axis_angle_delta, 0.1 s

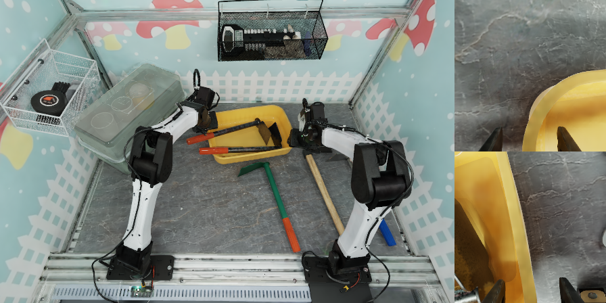R 462 -234 61, 50 14 -85, -4 -98 -19, 43. L 547 125 56, 49 -8 -87, 15 -97 17, 46. Camera -123 35 829, 57 0 -82, 1 -100 0

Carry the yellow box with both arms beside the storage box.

right position: 0.1 0.0 0.0; rotation: -0.12 -0.87 -0.47 0.1; gripper: 4.4
left position: 0.1 0.0 0.3; rotation: -0.43 -0.90 0.01 0.4; gripper: 4.5
